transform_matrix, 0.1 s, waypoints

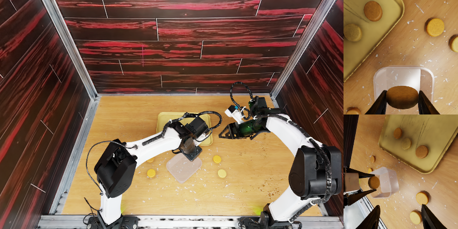R 338 -170 161, 13 69 -71, 39 -70 -60, 57. L 279 -20 111, 20 -22 -95, -74 -67 0, 41. Camera -116 57 885, 62 1 -78, 1 -100 -1
right matrix: 0.913 0.388 0.129 0.338 0.199 -0.697 0.689 -0.170 0.357 -0.603 -0.713 0.161; gripper: 0.057
left matrix: 0.640 -0.741 0.201 0.279 -0.707 -0.671 -0.223 -0.020 0.300 0.000 -0.954 0.111; gripper: 0.041

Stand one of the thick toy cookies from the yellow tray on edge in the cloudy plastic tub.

right matrix: 0.910 0.393 0.131 0.338 0.202 -0.697 0.688 -0.170 0.361 -0.600 -0.714 0.162; gripper: 0.058
left matrix: 0.642 -0.742 0.196 0.278 -0.710 -0.671 -0.215 -0.018 0.290 -0.001 -0.957 0.066; gripper: 0.034
